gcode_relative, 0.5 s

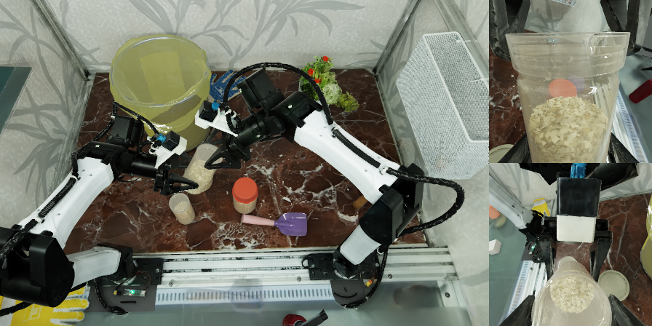R 217 53 282, -19 82 -53, 97 6 -25, 66. L 198 99 210, -8 -94 -34, -96 -2 27, 64. Camera -127 -12 887, 46 -2 -89, -3 -100 1

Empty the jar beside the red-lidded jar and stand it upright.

T1 G91 G1 X4.8 Y-1.5 Z15.6 A2.7 B-5.8 C9.1 S25.7
T2 G91 G1 X0.6 Y0.2 Z0.2 A0.1 B0.0 C0.2 S23.1
